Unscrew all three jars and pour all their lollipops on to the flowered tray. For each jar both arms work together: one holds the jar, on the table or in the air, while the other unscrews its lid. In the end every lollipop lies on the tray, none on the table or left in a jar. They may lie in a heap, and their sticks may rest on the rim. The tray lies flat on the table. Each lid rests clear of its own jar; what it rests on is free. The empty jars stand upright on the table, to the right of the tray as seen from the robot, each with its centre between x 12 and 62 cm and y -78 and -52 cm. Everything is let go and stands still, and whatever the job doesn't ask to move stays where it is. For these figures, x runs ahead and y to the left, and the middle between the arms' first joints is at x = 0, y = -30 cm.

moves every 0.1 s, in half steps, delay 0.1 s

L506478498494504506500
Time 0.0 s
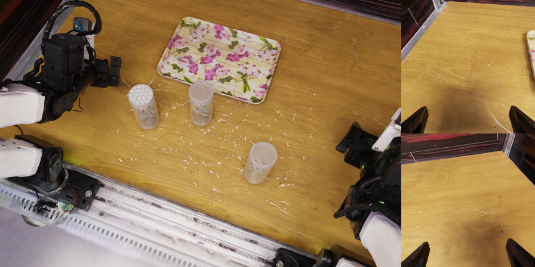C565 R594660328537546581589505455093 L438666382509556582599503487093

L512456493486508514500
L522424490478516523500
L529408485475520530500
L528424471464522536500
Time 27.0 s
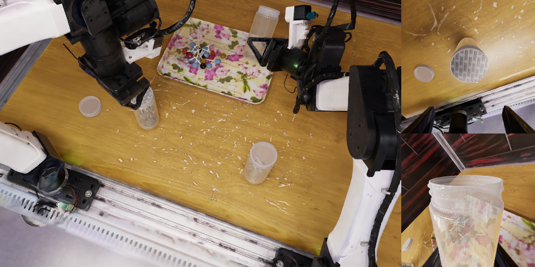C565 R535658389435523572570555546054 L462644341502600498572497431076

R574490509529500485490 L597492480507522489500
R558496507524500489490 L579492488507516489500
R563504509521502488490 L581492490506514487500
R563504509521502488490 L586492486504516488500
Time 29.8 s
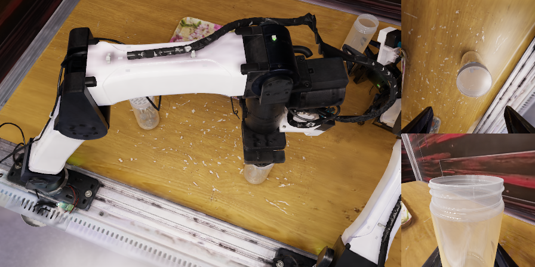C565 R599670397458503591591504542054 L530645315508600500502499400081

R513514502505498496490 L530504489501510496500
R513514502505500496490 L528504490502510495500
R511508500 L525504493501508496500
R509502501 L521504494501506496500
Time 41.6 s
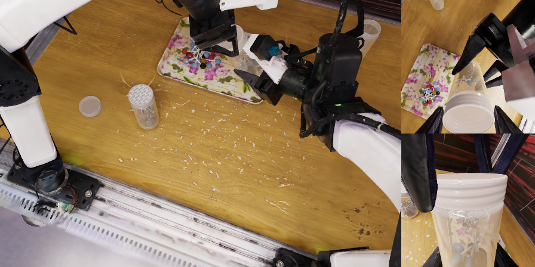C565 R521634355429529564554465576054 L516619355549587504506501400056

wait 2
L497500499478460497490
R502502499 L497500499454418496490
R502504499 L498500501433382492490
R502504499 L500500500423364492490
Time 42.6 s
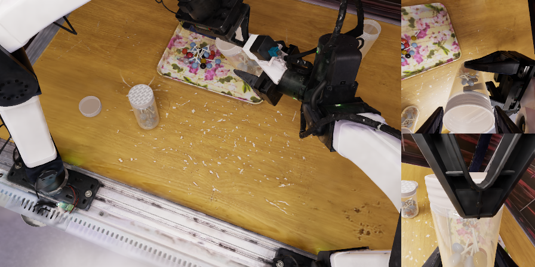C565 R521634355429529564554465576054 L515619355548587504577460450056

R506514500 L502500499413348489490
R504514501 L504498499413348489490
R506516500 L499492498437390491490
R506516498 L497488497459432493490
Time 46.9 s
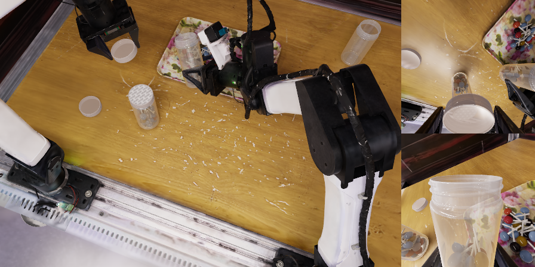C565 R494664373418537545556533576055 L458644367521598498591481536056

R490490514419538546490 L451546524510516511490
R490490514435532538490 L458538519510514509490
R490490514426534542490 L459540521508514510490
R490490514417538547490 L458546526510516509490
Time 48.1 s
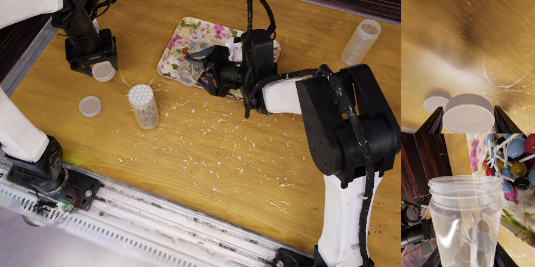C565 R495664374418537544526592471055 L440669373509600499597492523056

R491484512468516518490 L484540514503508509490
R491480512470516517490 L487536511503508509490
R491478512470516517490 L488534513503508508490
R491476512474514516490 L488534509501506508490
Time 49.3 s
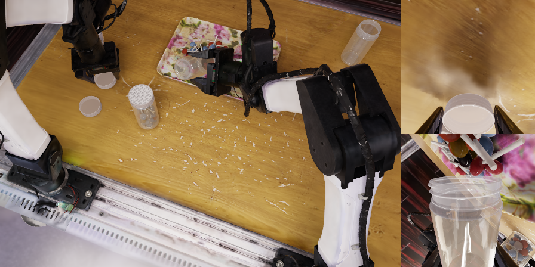C565 R495665374418538543496572430055 L438681375504600500598496518056

R491454512494508506490 L493516498498504507490
R491456512501506504490 L494512500498504505490
R491458510503504503490 L495512498498504505490
R491460510505504502490 L495512498498504505490
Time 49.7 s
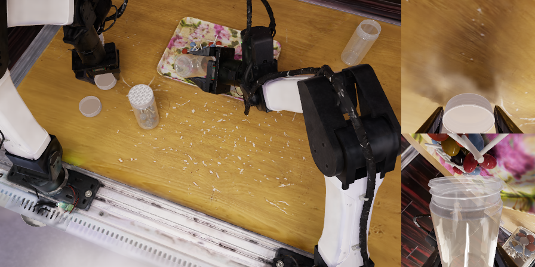C565 R495664374418538543492567426054 L438682375503600501598497518056

R491462510505504502490 L495510498498504505490
R493464509507502502490 L495510498498504505490
R496476508 L497506497
R499492504
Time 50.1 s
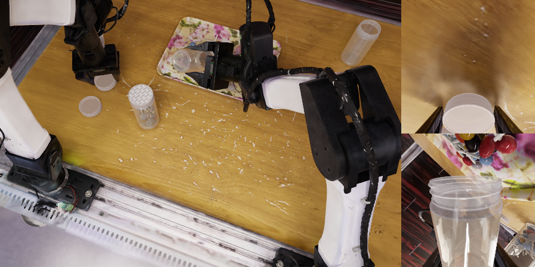C565 R494659375418536545490568428054 L437683375501600500598499517056

R503506501
R502508499
R502506499
R500506500
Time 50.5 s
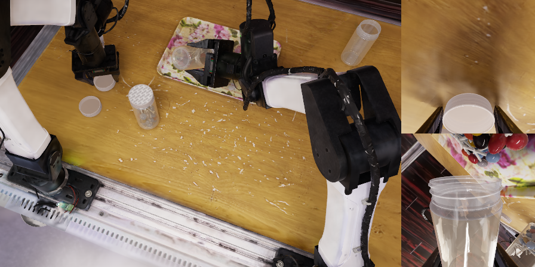C565 R494658376418536545490569428054 L437683375501600500599499517056

R500506500
R500506500
R500504500
R500504500
R500504500
R500504500
R500506500
R500504500
R500504500
R500504500
R500504500
R500504500
R500504500539484477490 L500500500500500500517
R500504500577468455490 L500500500500500500517
R500504500609454437490 L500484500500504500516
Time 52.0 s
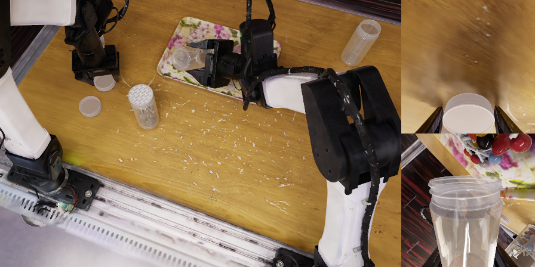C565 R494658376418536545495575434054 L437683375501600500599499517063

R500504500626448426490 L500470500500508500500
R500504500634444424490 L502444499500514500500
R500504500639442420490 L504420505504520499500
R522502503610460439490 L506396511506524498500
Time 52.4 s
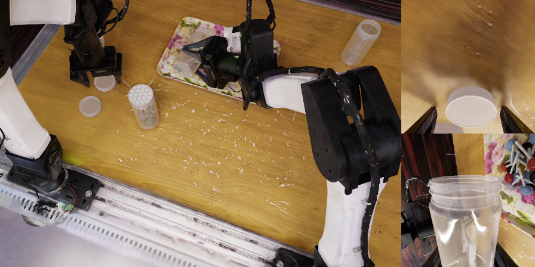C565 R494658376419536546534593488054 L437681374500600497599501513072

R543500506579478459490 L506388504506528498500
R542500504547490477490 L503412497502522499500
R563496505537500484490 L504420488500524500500
R574486505536502489490 L503422484498526501500
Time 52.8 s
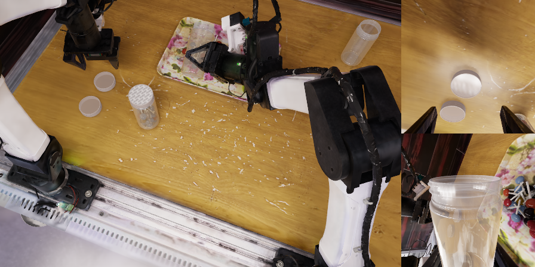C565 R498659377420536549552581526054 L438668376500600500600500502072

R577480502537504491490 L506420487500526500500
R582468504540504492490 L509416490504526499500
R582458504543504491490 L510418486504526499500
R580456503545502490490 L509422484503526497500
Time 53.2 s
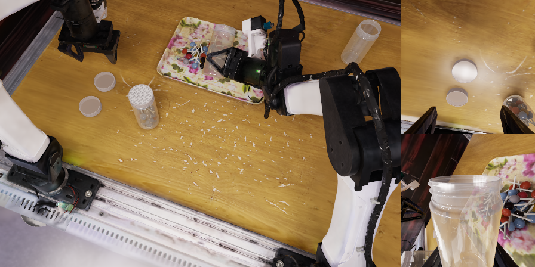C565 R511661378425534557558574533054 L440659374500600498599500490072

R584460502545504488490 L512428481503528497505
R583464500543504489490 L513434478503528497505
R582466498542504487490 L519440476501528497500
R584466497542504487490 L521448475503528497500
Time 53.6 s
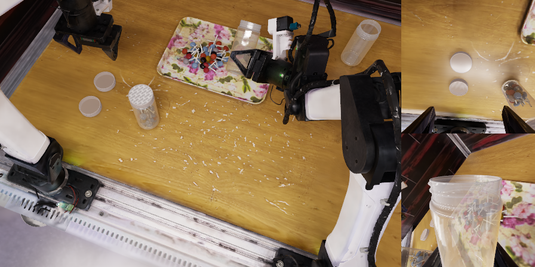C565 R525660380430528565564564541054 L442651372500600498597500476076

R583468495541504485490 L525456474503526497500
R583472493539504484490 L526460471505526496500
R582480491536504483490 L528466473505526496500
R584486491536504483490 L531470474507526495500
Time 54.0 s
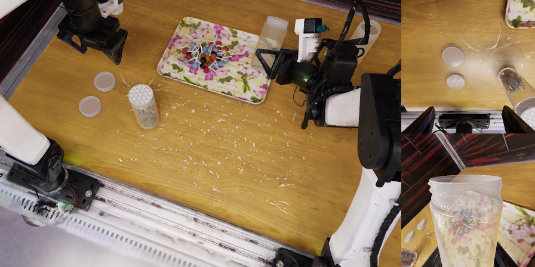C565 R540658381436521574571552547054 L446648368499600496593500463076

R583494489534504481490 L531474474507524495500
R583506487529506481490 L531478474507524495500
R579518484525506482490 L528482471505524496500
R577520483524506483490 L527486469503524497500
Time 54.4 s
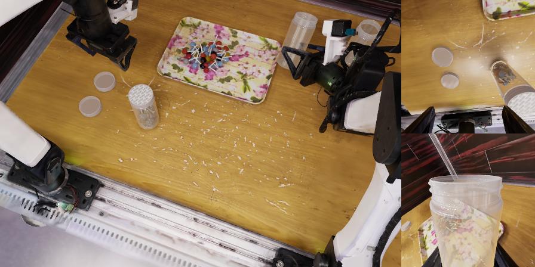C565 R555655381442514580578537550054 L452646364499600498587500451076

R579522482522506484490 L524490468503524497500
R580520481521506482490 L524490468503524497500
R579520482521506482490 L525490470503524497500
R577524485521506482490 L526490471504524494500
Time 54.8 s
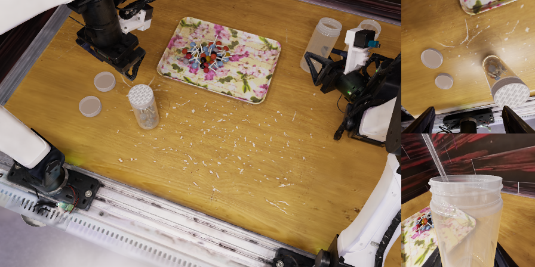C565 R570658380448510585584525548054 L457647359499600498580500439076

R576524487523506481490 L526490471502524495500
R577522489523506481490 L526492473504524494500
R550510490518502485490 L520488484504516494500
R540512492516502486490 L518490485504516494505
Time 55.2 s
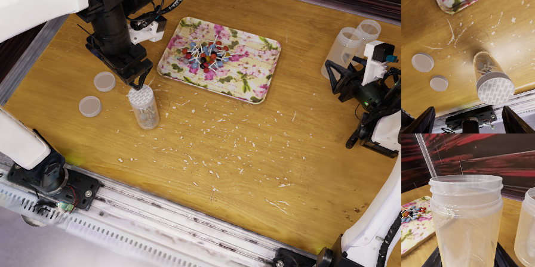C565 R584663378454506589588514545054 L462647354498600497571500430076

R531518493515500488490 L518490485504514494505
R534526494511502490490 L522490484504516494500
R533530492508502493490 L520490484504516494500
R531522491508502493490 L516490490504512494500
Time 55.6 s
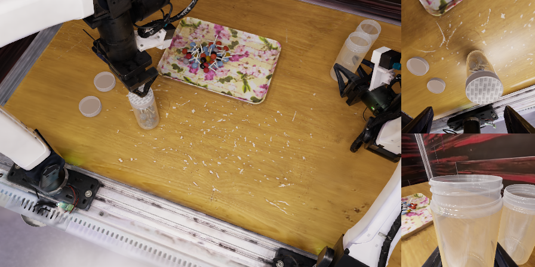C565 R589666378456503590590506544054 L465647351498600497565500424080

R519518493506500494490 L512492493504510494500
R508518493505500496490 L512492493504510494500
R504522492 L512492493504510494500
R506524494 L512492493504510494500
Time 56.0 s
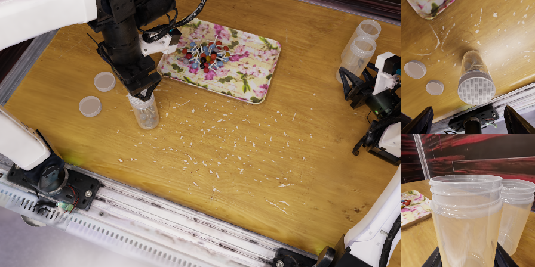C565 R593668378457501590590502543054 L467647349498600498561500421080

R508524493 L512492493504510494500
R509522495499500498490 L511492494502508495500
R506516494 L508492497502506495500
R504514494 L506492498502504495500
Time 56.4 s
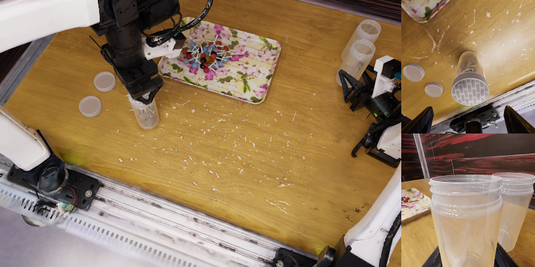C565 R593671378457501590590501543054 L468648348498600498557500418080

R502512493 L504492501502502495500
R502512493 L504492501502502495500
R502512493 L504492501502500495500
R502512493 L504492501502500495500
R502512493 L503492501
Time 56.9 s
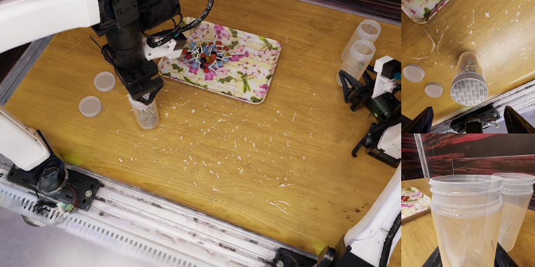C565 R594671378457501590590500543054 L468648348498600498556500417080

R501510496 L503492501
R499506496 L503492501
R497502499 L500496500
L500498500
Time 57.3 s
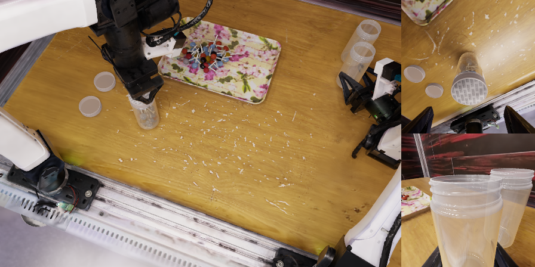C565 R594672377457501590590501543054 L468647348499600499556500417080

hold
hold
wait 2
R497500499501500502524 L500508500500506500500
R499500498501500502524 L502518499500510500500
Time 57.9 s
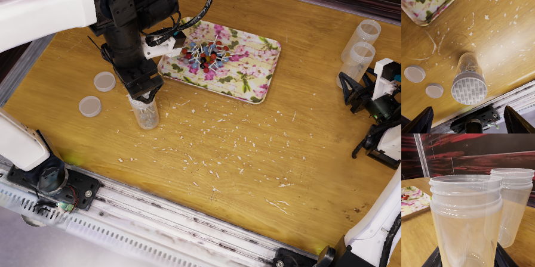C565 R594672377457501590590501543055 L469647348500600500556500417080

R505492485498500501521 L501530497500516500500
R512486474 L501540497500520500500
R519476463496500499500 L502536499500520500495
R523466464497500497500 L505528502501518497495
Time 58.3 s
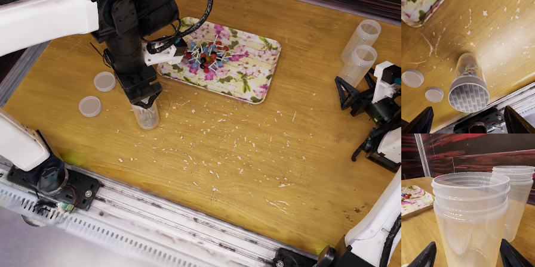C565 R594673374457502590590502543077 L468651347499600499550499414080

R521460469 L506520504501514497500
R515458477500498494500 L505518502501512497500
R508466487 L503514501502508499500
R506470487 L502512499
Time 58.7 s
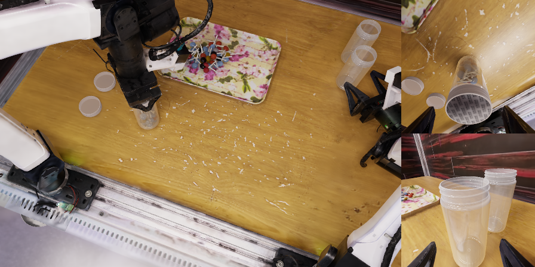C565 R598670369458504591591502542077 L469654348500600499544500410076

R507472489 L502510499500504500500
R508472487 L500510500500506500500
R508468487501498496500 L500512500
R508466487 L497512499
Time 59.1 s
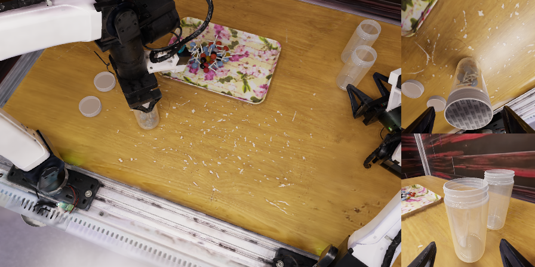C565 R598669367458505591591503542077 L469655348500600500542500409076

R507468489 L499510498498504501500
R504474494 L499508498
R503480497 L500506500
R502480499 L497506499
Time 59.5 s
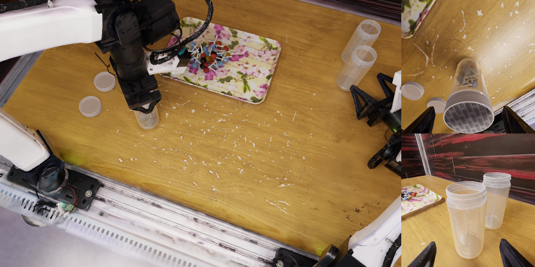C565 R599668365458506590591502542077 L469656348501600500541500409076

R502478499 L497506499
R503478501 L497506499
R503478501 L499506498
R503480501 L499506498
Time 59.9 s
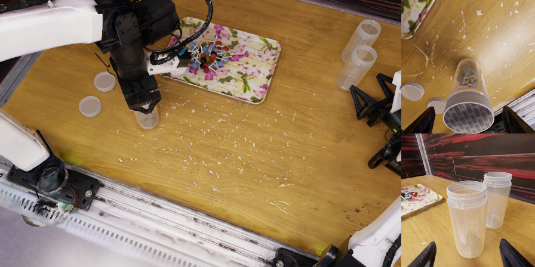C565 R599667365457506590590502543077 L469656348501600500540500408076

R502486499 L499504498
R502496499
hold
hold
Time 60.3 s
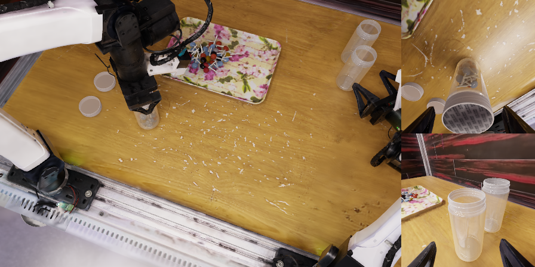C565 R599665365457505590590501543077 L469657347501600500540499408076

hold
hold
R497480499498506494500 L500502500501500502460
R496460499497512491500 L500502500501500502460
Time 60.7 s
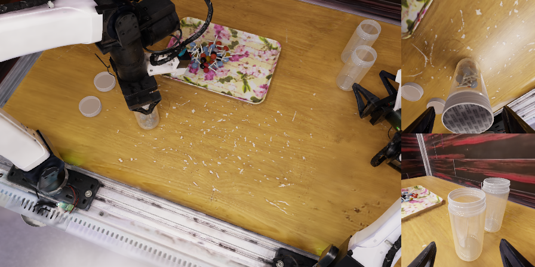C565 R599665365457506590590501543077 L469657347501600499540499408066

R485436493496514484500 L500502500501500502460
R480424492498516477500 L498502501501498502460
R475446494495512481500 L498502501501500502460
R464464488492506484500 L501488502504502499460
